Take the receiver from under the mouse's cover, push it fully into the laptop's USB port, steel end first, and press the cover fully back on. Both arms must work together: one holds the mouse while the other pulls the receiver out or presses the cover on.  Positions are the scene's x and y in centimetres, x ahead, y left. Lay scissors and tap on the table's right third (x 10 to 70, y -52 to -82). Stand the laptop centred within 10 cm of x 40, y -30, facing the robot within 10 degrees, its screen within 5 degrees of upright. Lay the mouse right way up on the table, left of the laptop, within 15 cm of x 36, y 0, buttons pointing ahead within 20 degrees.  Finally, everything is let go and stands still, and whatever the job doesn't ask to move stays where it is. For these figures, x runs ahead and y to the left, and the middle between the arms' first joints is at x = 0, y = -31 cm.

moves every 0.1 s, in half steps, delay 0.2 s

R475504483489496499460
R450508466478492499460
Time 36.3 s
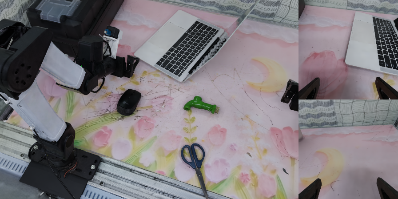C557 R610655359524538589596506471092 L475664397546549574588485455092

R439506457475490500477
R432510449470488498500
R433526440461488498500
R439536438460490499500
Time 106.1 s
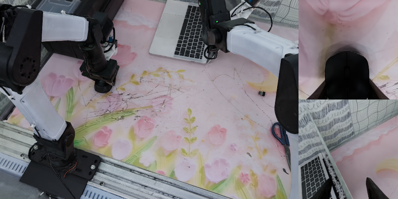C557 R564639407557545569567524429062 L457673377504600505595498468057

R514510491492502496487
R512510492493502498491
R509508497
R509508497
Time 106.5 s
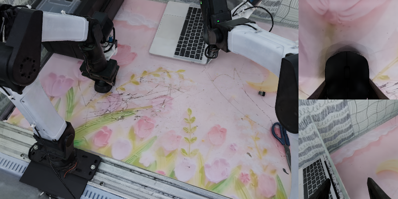C557 R565639407558544568566523429062 L457673377504600505595498468057

R504508492499492503493
R500508487501482504490 L500498500
R497508484504472505504 L500496500
R494502483505468509500 L500494500
R497500480501466504500 L500494500500500500529
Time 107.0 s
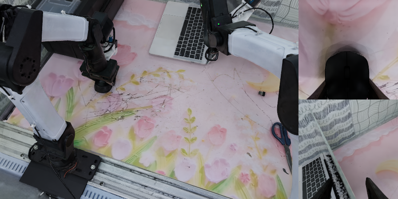C557 R564640406553544573571525434055 L457673377504600505595498468057

R502502474497466499500 L501494502501500502529
R504504469494468496500 L501464508503500501519
R506504468494472496500 L499432517507500502500
R504500473494476496500 L502418525511500501500
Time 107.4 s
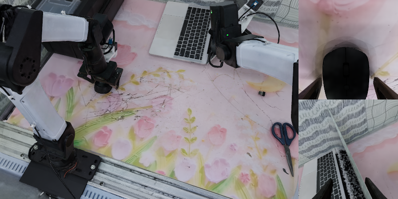C557 R561640405536542583579533448055 L456673374504600500595496468085

R497498473496474495500 L513400525515500499460
R492498471496474495500 L517402513513500500460
R493500468496474495500 L520410502509500501464
R493496473496476495500 L522422497509498501485
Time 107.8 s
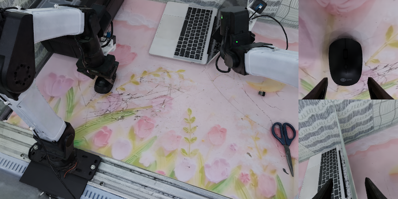C557 R561641404526542587584535458055 L457662374505600501594496467045

R495496474496480495500 L520434497509496501492
R496496476496484495500 L521444499509496501500
R498500475496486493500 L517450507511494502500
R500502475494488494500 L515454514513496502500
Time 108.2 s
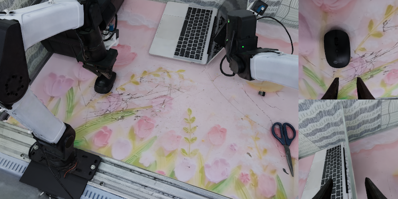C557 R560640403517540590587537467055 L461654369504600499594496466031

R502502474493490492500 L514456516515496501500
R504502473494492494500 L513458519515496499500
R506502473494494494500 L512458521516496499500
R506502473494494494500 L512460523516496499500
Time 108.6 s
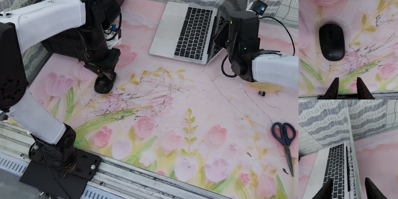C557 R559640403513540591588537471055 L462651367504600498594496467031

R506504473493494492500 L512460523516496499500
R506504473493496492500 L511464526517498501500
R506502479494496494500 L510468528517498501500
R504504488494498496500 L506472530516498499500
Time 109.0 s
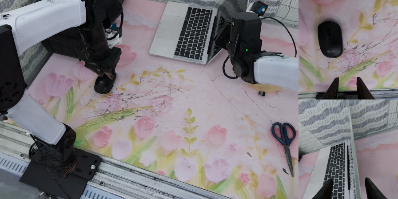C557 R559640401511540591589536473055 L463649365504600498595496468031

R505512490492498496500 L507472532516498499500
R504514488492500496500 L507474532518498498500
R502514489492500496500 L505474534518498498500
R501510491495500498500 L506478530516498499500
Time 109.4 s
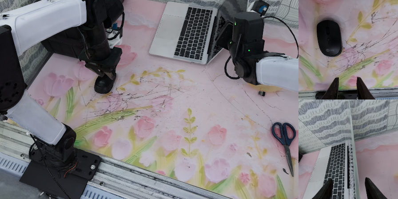C557 R559639401511540591590536474055 L464648365504600498595496468031

R501506496 L504486524513498500500
L501494515507498502500
L500500506
hold
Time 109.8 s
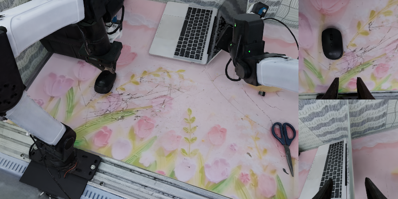C557 R559640400511542590590534473055 L464645369504600504595497468031

hold
hold
hold
hold
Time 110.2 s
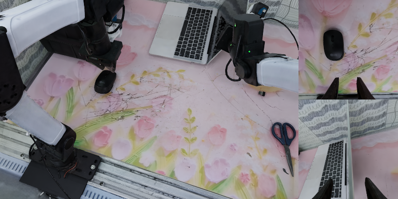C557 R559640400511542590590534473055 L464645369504600505595498469031

R503498501500502500460
R503498501500502500460
R503498501500502500464
R501498502500500500484
hold
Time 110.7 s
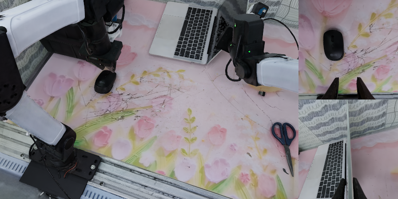C557 R559640400511542590590534473004 L464645369504600505595498469031

R504500501
R504500501
R507496496501490496497
R509494490499480492497
R512492485501470489497
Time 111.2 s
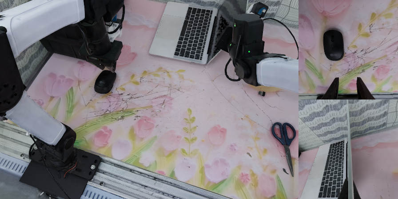C557 R559640400510542590590535474004 L464645369504600505595498469031

R511488482499464485497
R502488480501458483497
R492488482502452482497
R485486482504448480497
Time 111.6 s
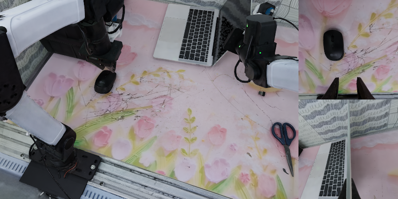C557 R564640398503543590592533481003 L464645369504600505595498469031

R477486482504444480497
R472488480506442479497
R468488479506440479497
R464488476508438480497
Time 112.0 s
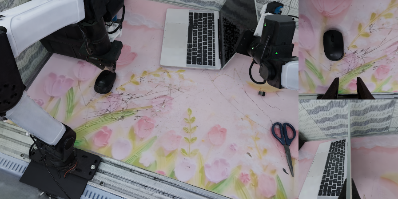C557 R569639396493544590596528493004 L464645369504600505595498469031

R460488476508436480497
R456488475508432480497
R453490474508432480497
R452490472509430482497
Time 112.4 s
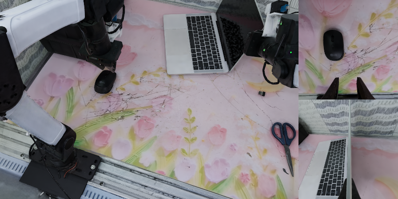C557 R571638394483544588597522508004 L464645369504600505595498469031

R454490471509432484497
R459492472509432489497
R464492474508434491497
R467492477507432496497
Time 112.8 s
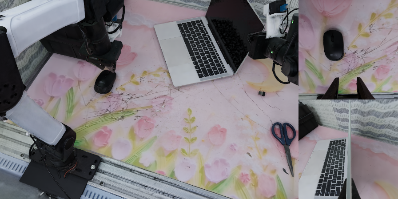C557 R570638392468544584595514528004 L464645369504600505595498469031

R464494481506430498497
R461494484508428504497
R456494483506428506497
R449494481506426511497
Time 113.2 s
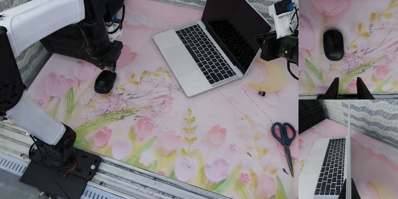C557 R575637392457547577589509544003 L464645369504600505595498469031

R446494478505426513497
R442496473503426516497
R440496467502426518497
R440496466501426521497
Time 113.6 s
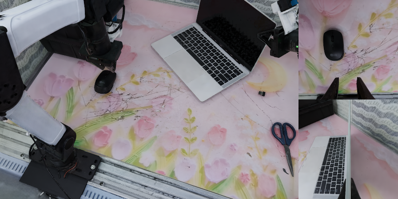C557 R578637394446549568580505560004 L464645369504600505595498469031

R439496464498426524497
R438496460496428527497
R436496456493430530497
R436496454491434530496
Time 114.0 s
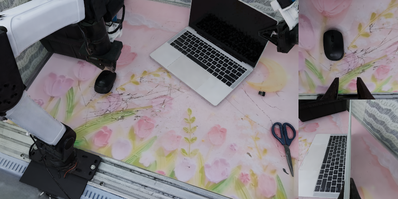C557 R578637396434551555564501577004 L464645369504600505595498469031

R437496452488438534496
R440496447484452535496
R440496442481466536496
R443494443479478537496
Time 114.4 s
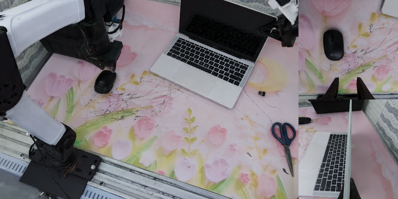C557 R577637398424552539544496590004 L464645369504600505595498469031

R446494453477484537496
R449494462477490537496
R450494466475492538496
R454494469474494536496
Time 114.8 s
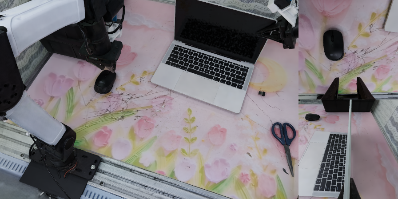C557 R576637395422552534537495593004 L464645369504600505595498469031

R454494469474494536496
R448494459476494536496
R440492447476494534496
R434494438475494532496
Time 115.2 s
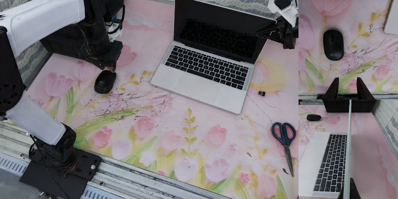C557 R576637395421551534537495593004 L464645369504600505595498469031

R433494434472494529496
R434494436469494527497
R500500500500500500496
hold
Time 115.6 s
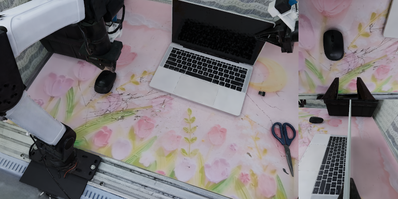C557 R574637393419547535536493593004 L464645369504600505595498469031

hold
hold
hold
hold
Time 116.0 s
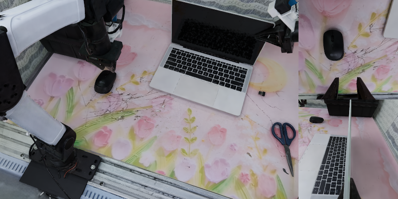C557 R574637393419547535535492593004 L464645369504600505595498469031

hold
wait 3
R501500504492500503497
R503498509489500506497
R504500511487500506497
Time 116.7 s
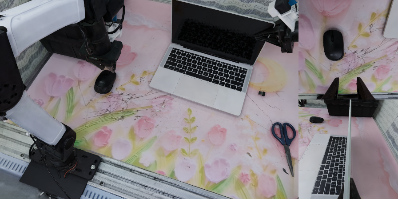C557 R574637393419547534535493593004 L464645369504600505595498469031

R503500509485500507497
R505500509485500507497
R504500507485500507497
R503500501487500506497
